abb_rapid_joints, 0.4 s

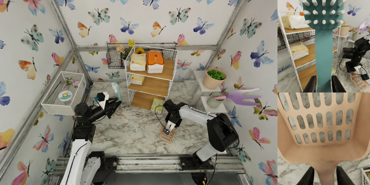R joints 29 94 58 -52 6 -117, 254 -185 58, 8 -7 -99, 56 83 -1, 36. L joints 0 43 41 2 54 -1, 252 178 367, 61 -79 0, -79 -61 0, 24. Camera -120 62 896, 63 0 -77, -1 -100 -1
T_ROB_R: MoveAbsJ [28.6,93.8,57.6,-51.8,5.9,-116.9], vmax, fine, tool0;
T_ROB_R: g_MoveTo 35.8;
T_ROB_L: MoveAbsJ [-0.3,42.7,41.0,2.2,53.5,-0.8], vmax, fine, tool0;
T_ROB_L: g_MoveTo 24.4;

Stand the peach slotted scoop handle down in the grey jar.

T_ROB_R: MoveAbsJ [28.8,92.5,59.0,-55.0,5.9,-116.7], vmax, fine, tool0;
T_ROB_R: g_MoveTo 29.2;
T_ROB_L: g_MoveTo 18.1;
